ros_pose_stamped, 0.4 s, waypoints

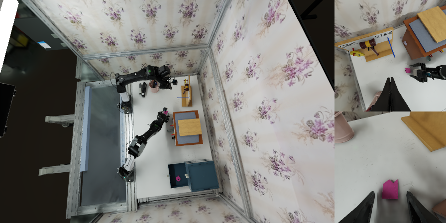R 361 166 25, 34 69 -64, 90 -45 0, 61. L 425 303 288, 56 -25 -79, -40 -92 1, 0. Camera 352 -168 1279, 3 27 -96, 99 -11 0
right_pose: {position: {x: 0.3610, y: 0.1665, z: 0.0249}, orientation: {x: -0.771, y: -0.477, z: -0.359, w: 0.222}}
right_gripper: {position: 0.0612}
left_pose: {position: {x: 0.4251, y: 0.3029, z: 0.2876}, orientation: {x: 0.927, y: -0.194, z: 0.315, w: 0.069}}
left_gripper: {position: 0.0000}

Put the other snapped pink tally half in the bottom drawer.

right_pose: {position: {x: 0.3637, y: 0.1702, z: 0.0138}, orientation: {x: -0.772, y: -0.474, z: -0.361, w: 0.221}}
right_gripper: {position: 0.0621}
left_pose: {position: {x: 0.4250, y: 0.3028, z: 0.2875}, orientation: {x: 0.927, y: -0.194, z: 0.315, w: 0.069}}
